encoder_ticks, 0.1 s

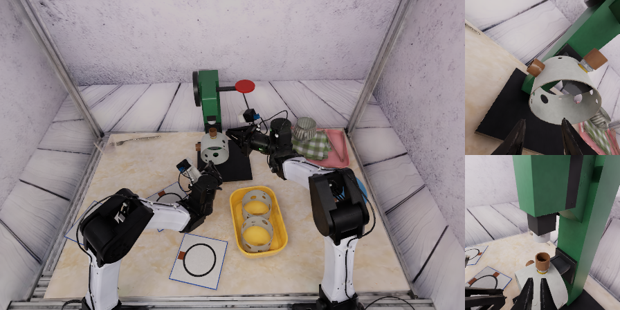R joints 16 115 77 33 -48 -1, 503 -43 250, 48 88 -5, 88 -48 -3, 6. L joints -44 116 57 42 -42 -52, 447 46 138, 99 0 -17, 11 -77 63, 37. Camera -133 -49 875, 65 0 -76, -2 -100 -2
2234,3359,2923,2427,1498,2042,6,1550,3371,2700,2529,1565,1451,37

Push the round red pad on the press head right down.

2224,3180,2904,2258,1589,2040,4,1536,3348,2753,2409,1466,1821,38
